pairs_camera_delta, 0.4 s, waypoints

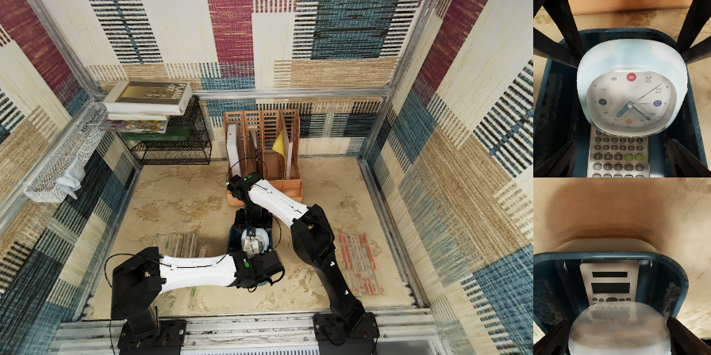R -44 196 897, 2 73 68, 100 -1 -1, 88. L -51 272 856, -2 -3 100, 100 1 2, 81. Camera 915, -1 -63 -77

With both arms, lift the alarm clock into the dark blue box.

R: position x=-4 y=+26 z=+28 rotation rx=-2.8 ry=-0.2 rz=-0.6 grip=-4 | L: position x=+3 y=+14 z=+18 rotation rx=-0.6 ry=+0.8 rz=-1.0 grip=-1
